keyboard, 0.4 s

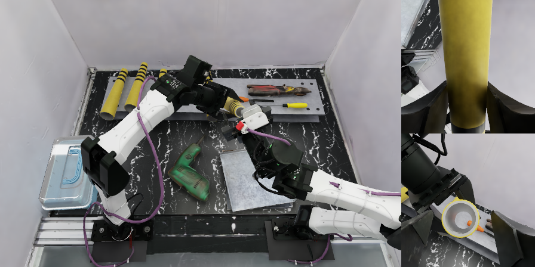R 98 577 420, -37 -17 91, 90 -31 31, 72. L 100 644 480, 70 66 27, 34 -64 68, 43. Camera 940, -1 86 51, 100 1 0

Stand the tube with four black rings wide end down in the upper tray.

R> a1 f1 x72 L> x43
